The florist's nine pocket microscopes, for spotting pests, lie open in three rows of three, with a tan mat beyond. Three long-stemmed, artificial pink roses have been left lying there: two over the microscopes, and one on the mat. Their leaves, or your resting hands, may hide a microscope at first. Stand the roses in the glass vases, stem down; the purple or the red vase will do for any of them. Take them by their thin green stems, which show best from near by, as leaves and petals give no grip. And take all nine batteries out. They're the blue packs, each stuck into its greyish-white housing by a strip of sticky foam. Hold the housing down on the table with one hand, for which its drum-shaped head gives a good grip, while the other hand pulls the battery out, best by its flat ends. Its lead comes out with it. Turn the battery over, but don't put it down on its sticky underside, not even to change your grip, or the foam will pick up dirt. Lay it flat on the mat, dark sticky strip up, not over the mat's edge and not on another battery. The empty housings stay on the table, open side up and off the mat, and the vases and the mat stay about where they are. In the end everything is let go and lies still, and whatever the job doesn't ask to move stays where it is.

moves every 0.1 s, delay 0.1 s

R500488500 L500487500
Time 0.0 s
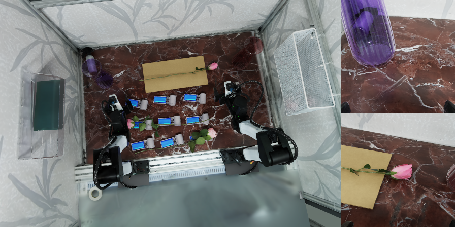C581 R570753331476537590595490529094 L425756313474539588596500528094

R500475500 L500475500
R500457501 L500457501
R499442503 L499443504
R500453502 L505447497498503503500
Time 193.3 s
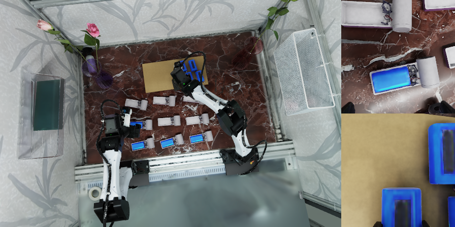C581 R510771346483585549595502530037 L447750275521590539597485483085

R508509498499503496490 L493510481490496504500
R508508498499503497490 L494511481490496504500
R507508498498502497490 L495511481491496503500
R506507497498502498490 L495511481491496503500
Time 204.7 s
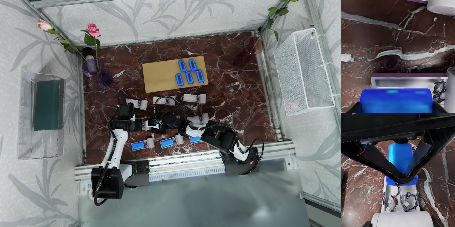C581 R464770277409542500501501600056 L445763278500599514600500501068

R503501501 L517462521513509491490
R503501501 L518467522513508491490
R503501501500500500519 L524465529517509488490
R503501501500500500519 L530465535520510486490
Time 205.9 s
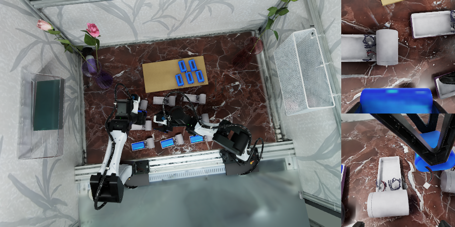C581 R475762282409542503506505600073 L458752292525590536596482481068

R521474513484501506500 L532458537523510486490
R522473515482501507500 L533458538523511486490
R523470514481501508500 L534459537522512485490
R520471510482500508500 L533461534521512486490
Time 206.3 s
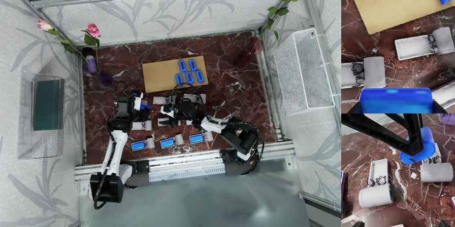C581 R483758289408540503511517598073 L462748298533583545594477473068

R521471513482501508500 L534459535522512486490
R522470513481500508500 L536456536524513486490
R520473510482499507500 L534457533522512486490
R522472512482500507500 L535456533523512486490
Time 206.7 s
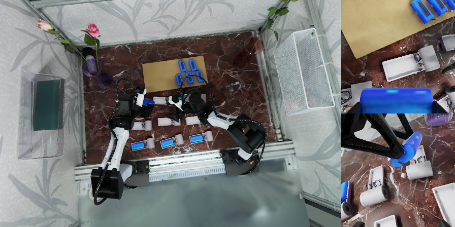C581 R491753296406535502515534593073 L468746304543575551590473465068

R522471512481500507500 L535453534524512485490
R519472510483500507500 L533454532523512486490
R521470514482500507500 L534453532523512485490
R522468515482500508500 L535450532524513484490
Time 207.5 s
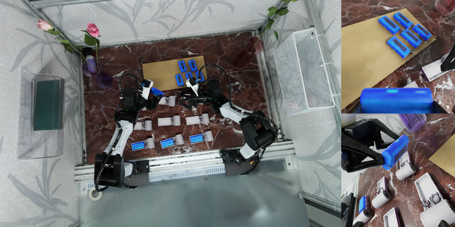C581 R509745311404527502520568571073 L481742317562553558578468446068

R520463518485500508500 L534445525525513485490
R521464518484500508500 L534443523527513484490
R519466515486500508500 L532445521525513485490
R517466515483501508500 L534445519527514484490
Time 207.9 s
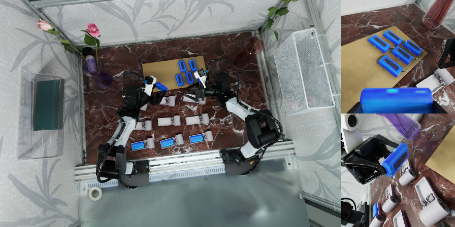C581 R518739319402522504520579558073 L487740323569541559572468438068

R514466514481501508500 L536444518529515483490
R509465512478502509500 L539444516531516482490
R505467511477503509500 L540444514532517482490
R499470507477503509500 L539443510533517482490
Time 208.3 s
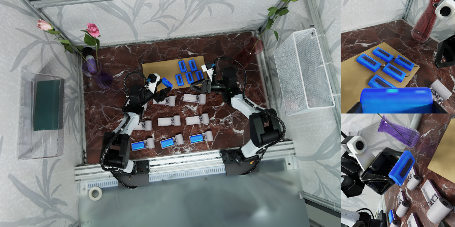C581 R524734325402517506518591538073 L494739328578525558563469429068

R495470505479503509500 L536441507533516482490
R495473504485502508500 L529443502529514485490
R494476502488502507500 L525446499527513487490
R493479501490502506500 L522448497526512488490
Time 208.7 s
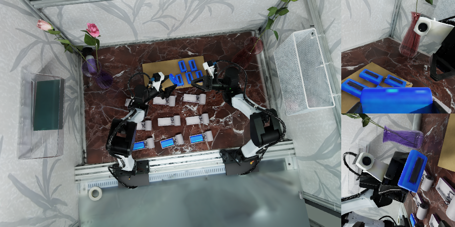C581 R524730327401512508513598516073 L502736332585507553553474419068

R492481501490502505500 L522453497524511489490
R493483501491503504500 L521459495521511490490
R493486500494502504500 L517462494518509492490
R491485498493502504500 L512463494516508493490
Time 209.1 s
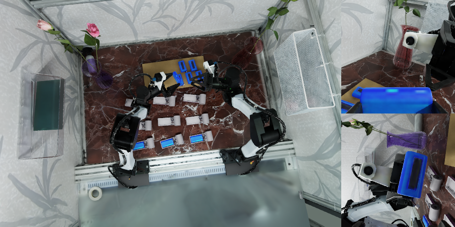C581 R523728328401510510510599504073 L506733333587495548547480414068

R489484497492503505500 L509464494515506495490
R488484497489504505500 L509466494513506496490
R490484497492503504500 L509469495512506496490
R493483498497502504500 L508470495511506496490
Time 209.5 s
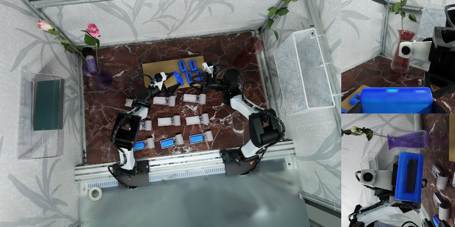C581 R522728327401509512508599493073 L507732333588492547545482413068

R495483499501501503500 L507474495510504497490
R495483498503500503500 L504484495507503498490
R495484497504500502500 L502492497503501499490
R495484497504500502500 L501495499
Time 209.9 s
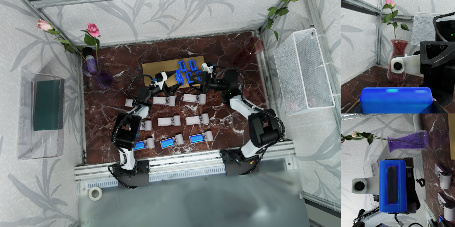C581 R521728328401508513507599486073 L509725331590485541540489409068

R496485497504499502500 L500497501
R498489498504500502500 L500498501
R499494500 L499498502
R499498500 L499498502
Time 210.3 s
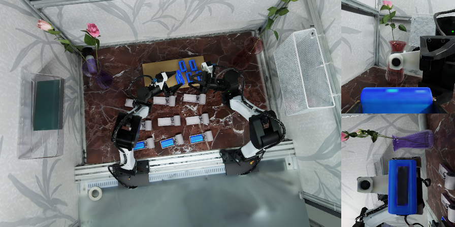C581 R520724327401506513505599490073 L509725331590484540539489409068

L499498502
L499499501
hold
hold
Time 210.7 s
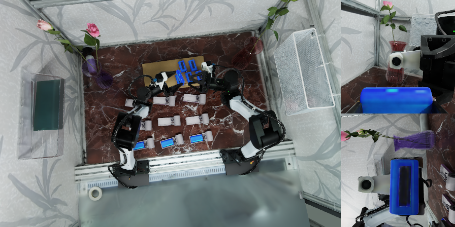C581 R520724327401506514504599491073 L509725331590484541540490409068

hold
hold
hold
hold
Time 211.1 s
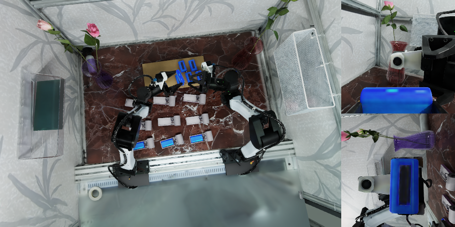C581 R520724327401506514504599491073 L509725331590484541540489409068

hold
hold
R492502506499500499492
R486504511498500499492
R484504513498499499495
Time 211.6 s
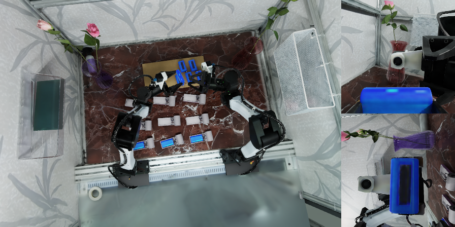C581 R519723327401506514504599491068 L509725331590485542540489409068

R484507514497500499493
R486514513495501499494
R486515511495501499500
R489513510496501499500
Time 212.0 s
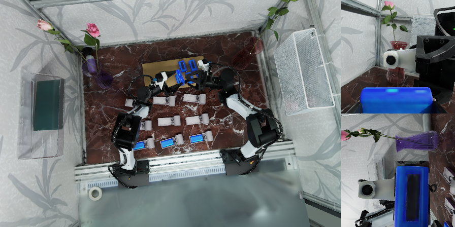C581 R515723329401505513504600492060 L509724331590484541540489409068

R490509510497501499494
R491507510498501499494
R489507510
R488510509497500499500
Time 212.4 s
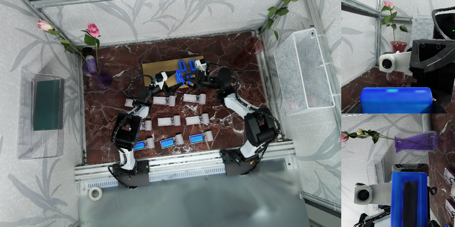C581 R512723329401505513504600491055 L509724331590484541540489409068

R489511509497500499500
R493511509497500499500
R496510508497501499500
R497510508497501499500
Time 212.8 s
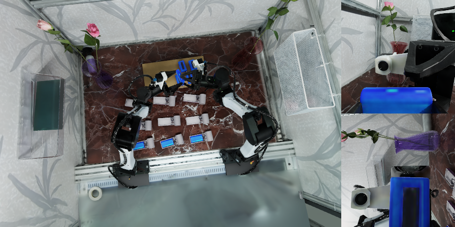C581 R510723330401505513504600491055 L509724331590484542540489409068

R497509508497501499500
R497509507497500499460
R498508506497500499460
R499504503499500499465 L500503500
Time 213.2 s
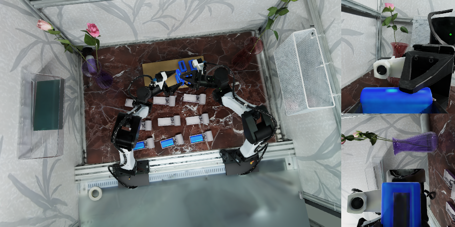C581 R509725331401506513505599489037 L509724332589484542541489409068

R500502502500500499464 L501502499
R500502502500501499464 L501502499
R500502502 L501501499
R500502502 L501501499
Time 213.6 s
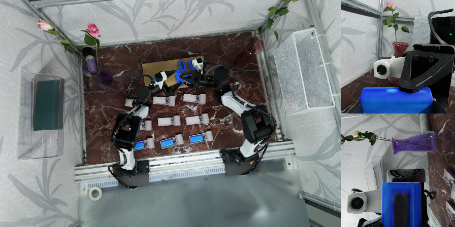C581 R509725331401506512505599488037 L508724332589484543541489410068

R500502502 L501501499
R500502502 L501501499
R500502501 L502501499
R501502501 L501501499
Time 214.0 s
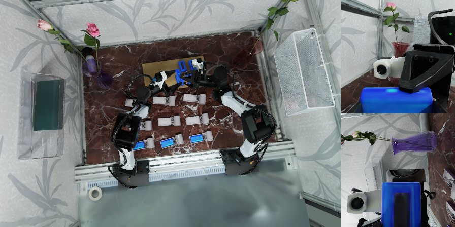C581 R509725331401506512505599488037 L508724332589484543541489410068

R501502501 L501501499
R501502501 L501501499
R500502501 L501501499
R501502501 L501501499
R500502501
R500502501
R501502501
R500502501
R500502501
hold
hold
R501502501
R501501501
R501502501
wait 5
L501500499500501500519
L501500499500501500519
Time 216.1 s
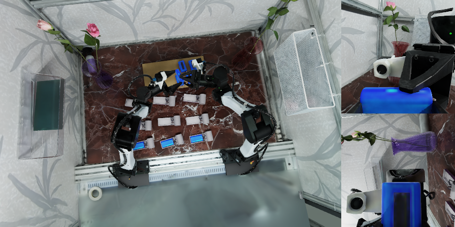C581 R509725331401507513505599489037 L508724332589484542541489410070

L501499500501500500514
R500496496499497501490 L499498503
R500496496499497501490 L499498503
R499496496499497501490 L499498503
R504499498501497497490 L487501494499497501500
R510503500503497493490 L476505485498496502500
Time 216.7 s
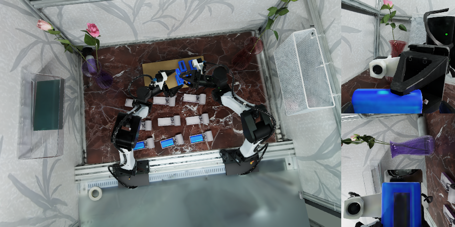C581 R509727332401508515506599489037 L509725331590485541539488409086

R513505502505497490490 L466507477496495503500
R510503511510499486490 L471502469493492505500
R504498516515498483490 L478497469490488507500
R495496514518494481490 L489501469484484510500
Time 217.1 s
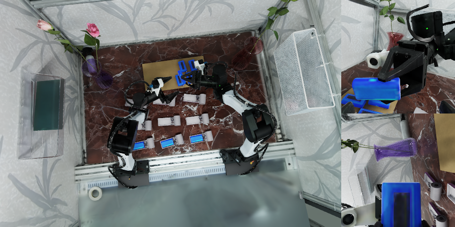C581 R512734333403519515517598486037 L504728323590490542540485410086

R493502511517493479490 L494511473479481512500
R491513508515493478490 L496523475475480514500
R490521506512493476490 L493534478472478515500
R490522506512493476490 L490541478470477517500
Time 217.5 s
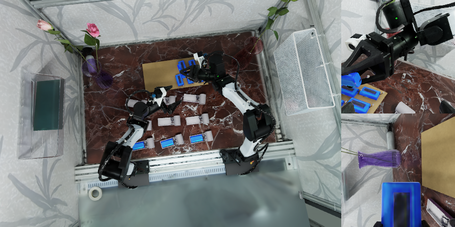C581 R511736342410539520540592502037 L506721309586501551550479416086

R491517508513493477490 L489543476469476518500
R491513509514493478490 L488544473469476518500
R491511511514493478490 L487545472469476519500
R490511511513494478490 L486548471469475519500
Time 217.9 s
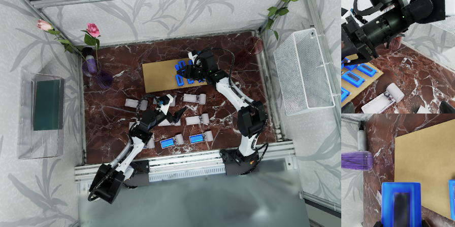C581 R509744346422559522562578512037 L510724298578522559563471428086

R490511512513494478490 L486546471469474519500
R491511512513494478490 L488539471472474519500
R491510513513494478490 L488531472475473519500
R492509513512495478490 L488530472476473519500
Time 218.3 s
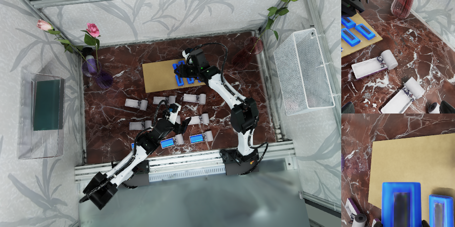C581 R507751351438573527578558522037 L515733285566548558575464445086

R492508514512495479490 L488531471477473519500
R493503509509496485490 L482530483482477517500
R494502508509496486490 L482533482483477517500
R493503509509496485490 L485532480484478518500
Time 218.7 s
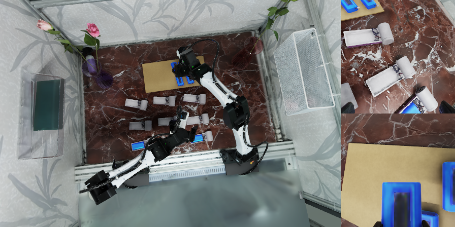C581 R505757355454582533588537529037 L521737275552565555585464462086

R491499510508496488490 L488525482487480516500
R489503511508496487490 L491524479487481516500
R491507510508496486490 L489524479486479517500
R492505510508496488490 L489522482488481516500
